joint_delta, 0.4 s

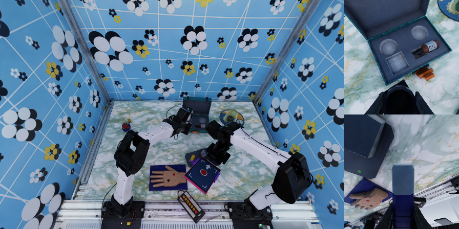R joints 34 89 71 -76 -13 73, 191 -135 124, -19 15 -97, -66 -75 1, 25. L joints -37 115 85 -18 -5 -5, 434 -11 104, 57 -34 -75, -51 -86 0, 42. Camera -119 67 883, 64 0 -77, 1 -100 0

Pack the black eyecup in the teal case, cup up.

R500500500500500500475 L520617681424528536493
